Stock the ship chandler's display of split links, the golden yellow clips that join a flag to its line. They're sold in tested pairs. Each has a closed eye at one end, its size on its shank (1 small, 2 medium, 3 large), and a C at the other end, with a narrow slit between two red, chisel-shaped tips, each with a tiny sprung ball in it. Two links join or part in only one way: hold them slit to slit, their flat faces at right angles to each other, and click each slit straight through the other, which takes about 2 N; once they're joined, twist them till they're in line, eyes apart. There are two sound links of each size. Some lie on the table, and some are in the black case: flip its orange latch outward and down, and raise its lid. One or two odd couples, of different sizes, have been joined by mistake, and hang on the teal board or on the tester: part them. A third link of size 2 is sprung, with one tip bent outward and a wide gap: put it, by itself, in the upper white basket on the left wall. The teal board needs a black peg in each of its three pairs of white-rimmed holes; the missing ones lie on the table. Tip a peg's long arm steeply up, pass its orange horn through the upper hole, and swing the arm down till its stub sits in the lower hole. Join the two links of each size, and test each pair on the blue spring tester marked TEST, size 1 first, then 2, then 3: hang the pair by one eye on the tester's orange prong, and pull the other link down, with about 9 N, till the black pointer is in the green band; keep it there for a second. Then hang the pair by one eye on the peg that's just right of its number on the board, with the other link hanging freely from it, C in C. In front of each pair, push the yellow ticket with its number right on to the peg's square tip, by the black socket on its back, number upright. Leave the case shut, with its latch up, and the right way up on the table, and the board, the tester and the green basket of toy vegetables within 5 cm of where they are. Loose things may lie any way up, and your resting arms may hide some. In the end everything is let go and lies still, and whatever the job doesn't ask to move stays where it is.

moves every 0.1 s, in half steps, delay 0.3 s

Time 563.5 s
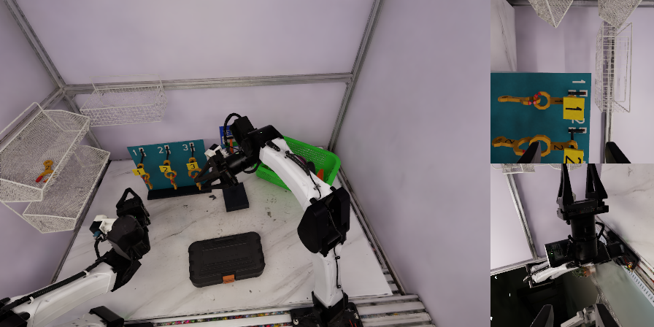C546 R465627351413532463534594501033 L408651361459501591501400502047

done
